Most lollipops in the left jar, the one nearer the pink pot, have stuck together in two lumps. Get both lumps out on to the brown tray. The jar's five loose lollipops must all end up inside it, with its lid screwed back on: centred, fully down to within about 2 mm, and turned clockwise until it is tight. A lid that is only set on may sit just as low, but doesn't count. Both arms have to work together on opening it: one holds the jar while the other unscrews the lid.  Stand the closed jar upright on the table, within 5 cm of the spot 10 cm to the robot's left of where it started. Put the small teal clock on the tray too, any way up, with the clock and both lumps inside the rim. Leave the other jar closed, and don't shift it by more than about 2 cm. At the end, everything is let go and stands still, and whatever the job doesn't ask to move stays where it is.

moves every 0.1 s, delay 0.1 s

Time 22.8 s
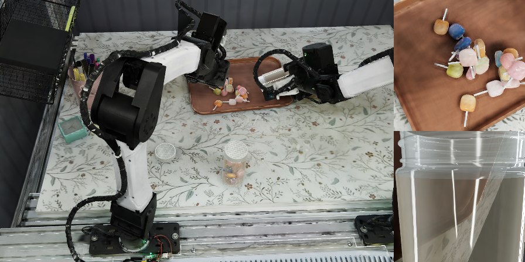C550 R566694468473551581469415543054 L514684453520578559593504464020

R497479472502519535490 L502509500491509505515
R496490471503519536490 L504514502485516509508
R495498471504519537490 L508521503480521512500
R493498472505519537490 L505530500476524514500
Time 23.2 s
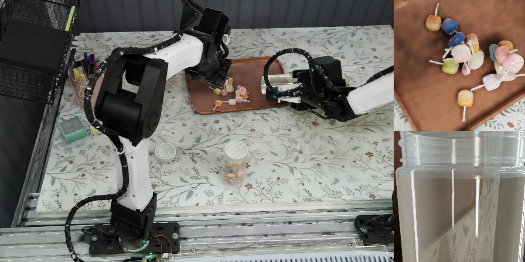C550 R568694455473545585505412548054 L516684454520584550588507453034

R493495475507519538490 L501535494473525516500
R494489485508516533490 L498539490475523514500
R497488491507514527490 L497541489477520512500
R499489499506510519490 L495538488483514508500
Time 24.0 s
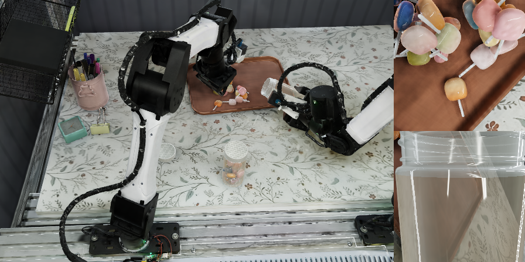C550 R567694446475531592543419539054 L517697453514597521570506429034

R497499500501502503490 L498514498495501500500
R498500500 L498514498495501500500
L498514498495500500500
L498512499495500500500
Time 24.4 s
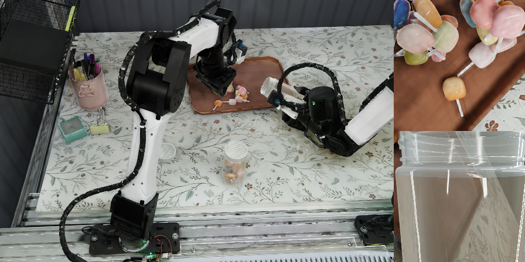C550 R566694446475530592545419538054 L517699452514597520569505428034

L499507499497500500500
hold
L501496502
L501495502
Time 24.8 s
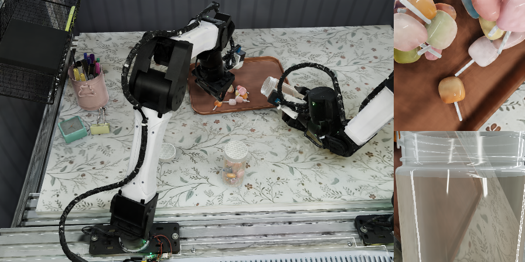C550 R567694446476530592546420538054 L516702452513598516569502428034

L501496502
L500497501
hold
hold
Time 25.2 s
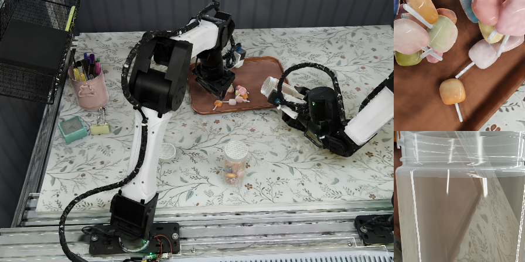C550 R567693446476529592546420538054 L516702452514598516569502428034

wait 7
L503508506
L505516510
L506519512
L505526510
L503528505
L502525503
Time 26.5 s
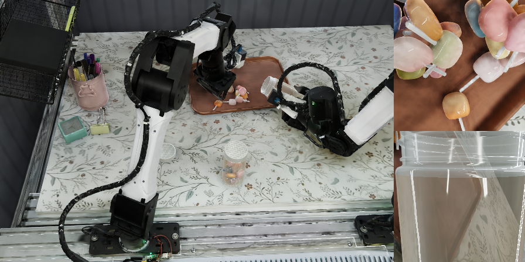C550 R566693446476529592546420538054 L517704454514597517569502428034

L501525501
L500527499
L499527497497499502500
L499527496497499502500
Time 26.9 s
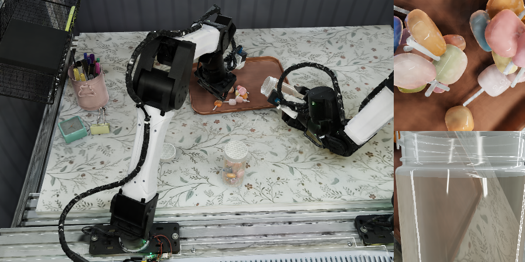C550 R566694446476530592546420538054 L518707456515597519569503428034

L499526496497499502500
L499527497497499502500
L499526497497499502500
L499523496497499502500
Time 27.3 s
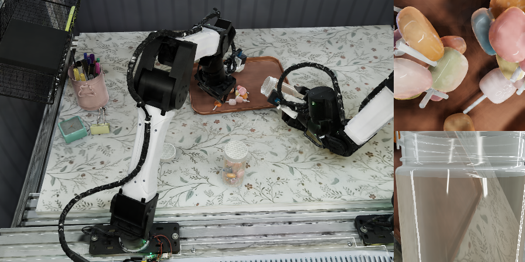C550 R566694446476530592546420538054 L518709456515597519569503428034

L498521495497499502500
L498518496497499502500
L498518495497499502500
L498518495497499502500
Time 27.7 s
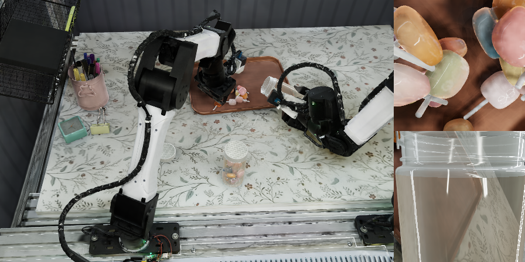C550 R566694446476530592546420538054 L518710456515597519569503428034

L498516495497499502500
L499510497
L500503500
L500503500
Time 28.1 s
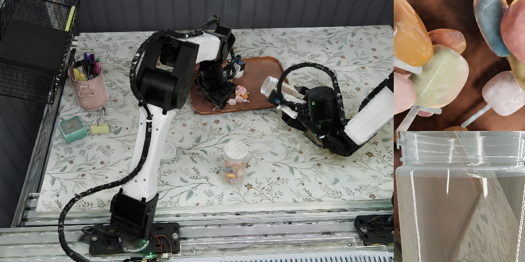C550 R566694446476530592546420538054 L518714455514598516570502428034

L500503500
L499503500
L499502500
L499502500
L500502500
L500502500
L500502500
L500501500500500500495
L500501500500500500495
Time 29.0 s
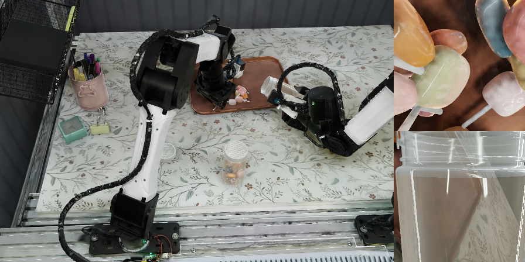C550 R566694446476530592546420538054 L518714455514598517570502429032

L500500500500500500492
L500500499500500500492
L500500499499500500492
L499500498499500500492
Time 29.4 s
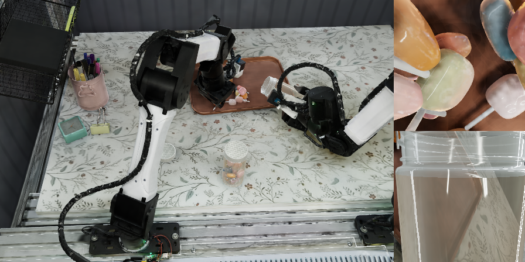C550 R566694446476530592546420538054 L518714455514597517570503429022

L499500498499500500492
L499500498499500500492
L500500498499501500495
L499500498499501500495
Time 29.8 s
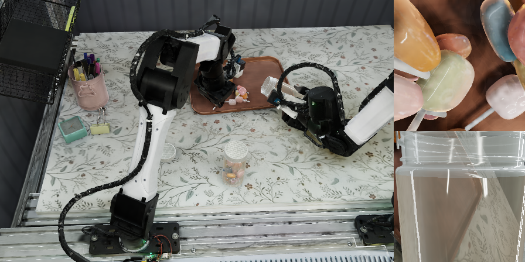C550 R566694446476530592546420538054 L518714455514597517570503429021

L500500498499501500506
hold
hold
R499501500502500505490 L500489499
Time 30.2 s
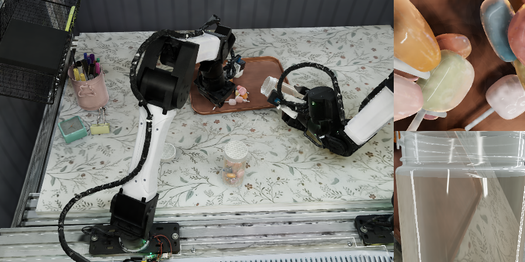C550 R566694446476530592546420538054 L518714455514597517570503429021

R498501500503500510490 L500479499
R498502500504500516490 L501465499
R499502499504500521490 L502452500
R500499499504500520490 L507439502504507495500
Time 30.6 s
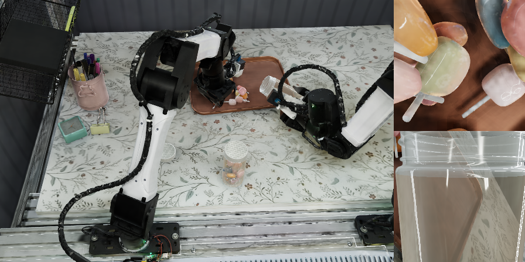C550 R565695446473525593553423536054 L517710455512598514570502429021

R500495500504501518490 L511431499505513492500
R501492500504501514490 L520427495507526485500
R503494500503501509490 L527424492509536479500
R505498499501501506490 L533425490510544474500
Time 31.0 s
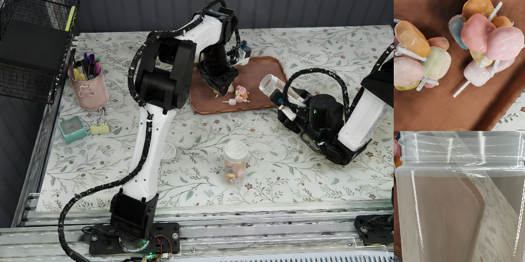C550 R564694447470519594562429534054 L521700455519597512559498420021

R505502498500501503490 L536425489511548471500
R506504498 L542432487512550469500
R505505498 L547443483510551469500
R504503500 L546465480506545474500
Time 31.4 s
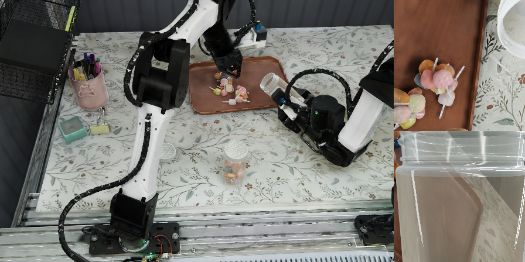C550 R565694446470517594564431533054 L532679453549587505513499401021

R503501500 L544480478504538479500
L534488478502526484500
L530488480502518487500
L524487485502510490500
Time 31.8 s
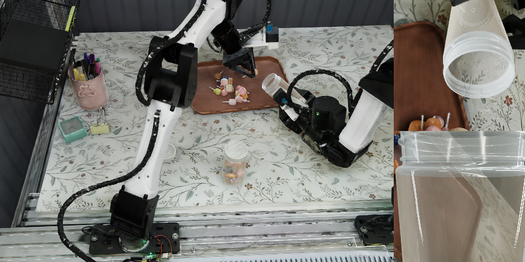C550 R565694446470517594565431533054 L541681450559580491485499401021

L520490491502506492500
L518495494502503493500
L517496495502502493500
L515493496502502493500
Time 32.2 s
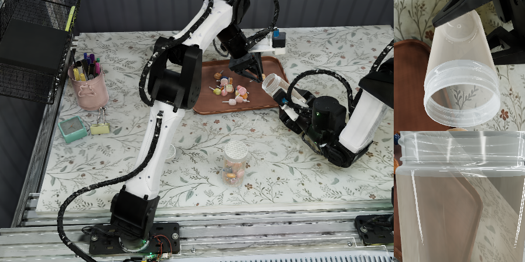C550 R565694446470517594565431533054 L545683447560579487480499402021

L514485498503501493500
L511480499504501493500
L510480498503500493500
L508481497502500493500
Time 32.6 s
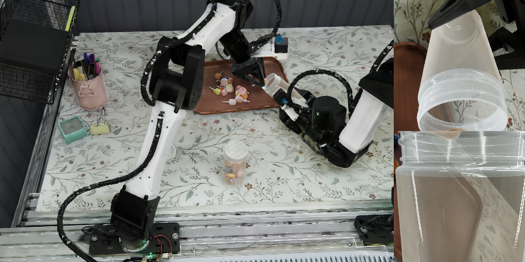C550 R565694446470517594565431533054 L547686447560579487479500402021

L508480497502501494500
L508477497502501493500
L508476497502501493500
L507477497503501494500
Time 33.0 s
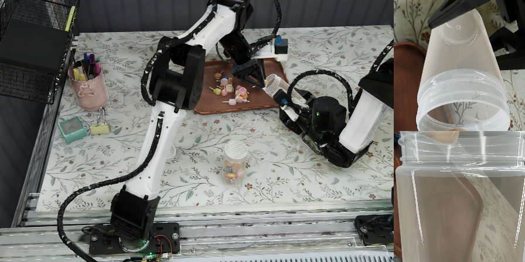C550 R566695446470517594565431533054 L547686447561578486479499402021

L505478498503500495500
L504480500504500496500
L502485500503500497500
L500494501
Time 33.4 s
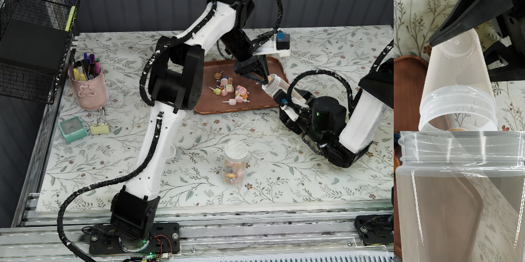C550 R566695446470517594565431533054 L549681446564576487478502402021

hold
L499504501
L499504501
L499504501
L499504501
L499504501
L499504501
L499503501
L499503501
L499503501
L499503501
L500503501
L500503501
L500503501
L499503501
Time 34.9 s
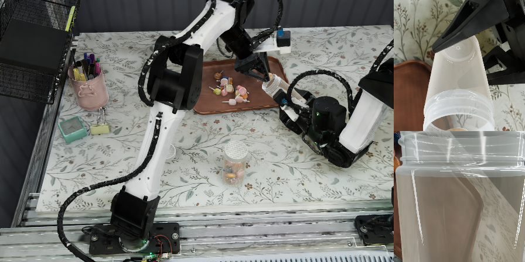C550 R566695446470517594565431533054 L549680446565575488478503402021

L500504500
L500504500
L500504500499500501514
L499504500499500501506
L499503500
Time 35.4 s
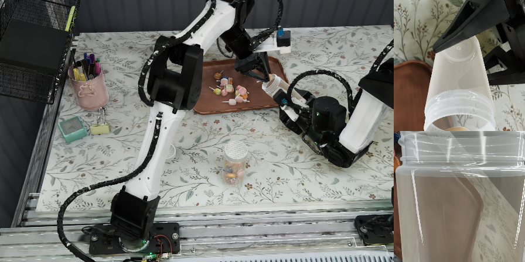C550 R566695446470517594565431533054 L549680447565575488478503402028

L499502499500500501495
L489493502500500502500
L478485504500500503500
L465492509502501510493
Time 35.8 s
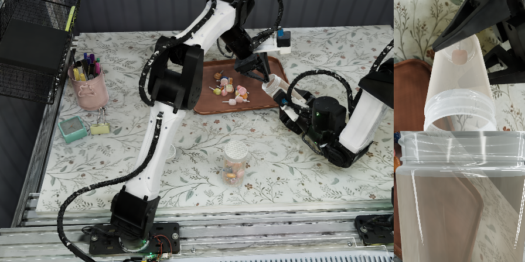C550 R566695446470517594565431533054 L549679447565575488478503402026

L451505512502500517493
L443533513502500527500
L441554512502501535500
L447563511503502535500
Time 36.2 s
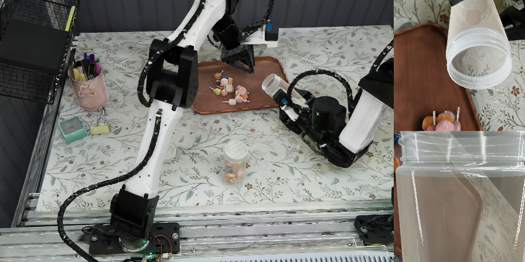C550 R565695446470517594565431533054 L537680453553584493479505402020

L452565511503503533500
L464553509503502524500
L476541510504502515500
L486523508504501508500
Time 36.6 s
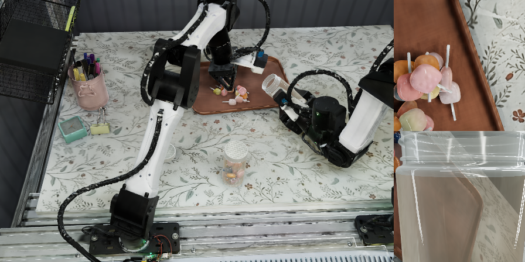C550 R565695446470517594565431533054 L525698454527596493476499403020

L492511506503501504500
L494503505503501502500
L495501502
L495501500
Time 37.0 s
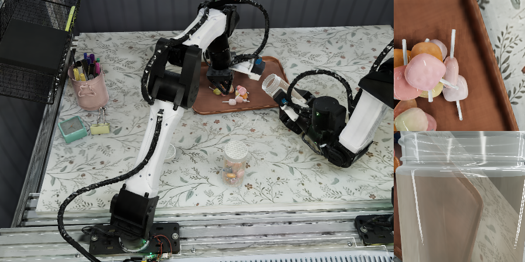C550 R565695446470517594565431533054 L523702456523597495475501403020

L495501499
L495500499
L496498500
L497498500
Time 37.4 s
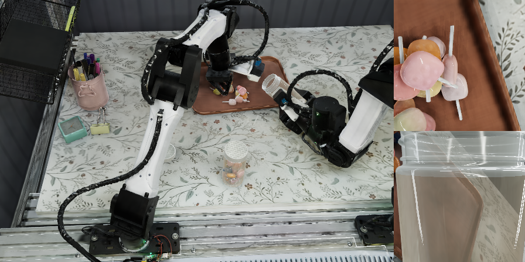C550 R565695446470517594565431533054 L522704456522597495475500403020

L498497500
L500496500
L501495501
L501495501
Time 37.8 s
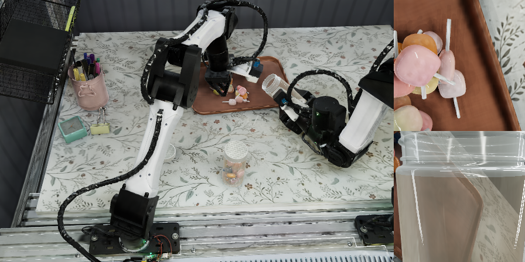C550 R565695446470517594565431533054 L521704456521598494475500403020

L501495501
L501495501
L501495501
L501495501
L501495501
L501496501
L501496501
L501497500
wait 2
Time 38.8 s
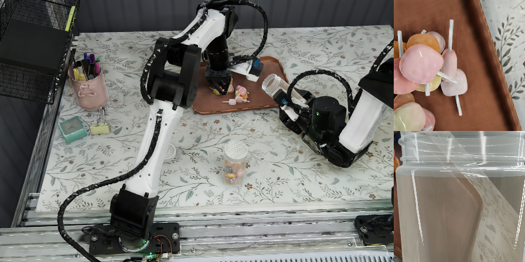C550 R565695446470517594565431533054 L521703456521598495475501403020

hold
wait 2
R503500495 L499511499
R505500491 L498519498
R506500490 L498521497499499500500
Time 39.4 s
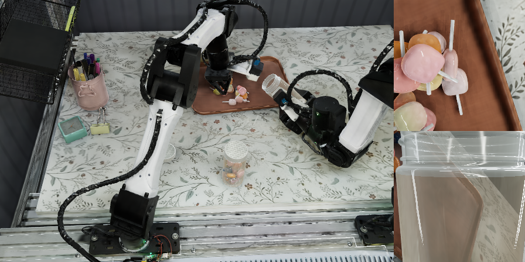C550 R566695446470518594564431533054 L521704456521598495475501403020

R507497489 L499523500
R506494489 L500520503
R505493489502500503490 L500519502
R503494492502500503490 L499515501
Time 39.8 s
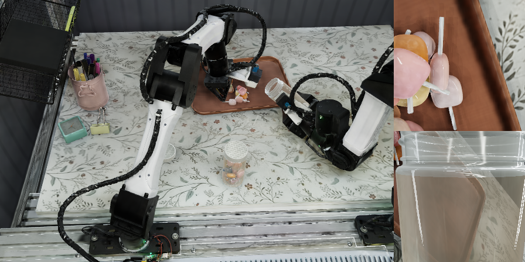C550 R568696443471519594564431534054 L521709455521598495475500403020

R501494494 L499514501
R500494496 L500513501
R500495496 L499514500
R500495496 L499515499
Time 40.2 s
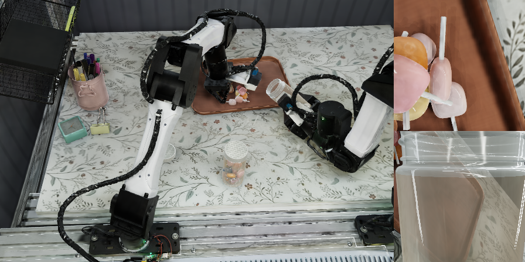C550 R568696442470518594564431534054 L521711456522598495475501403020

R501495496 L499515500
R501496497 L498514499
R501497498 L498512499
R500498499 L498511498
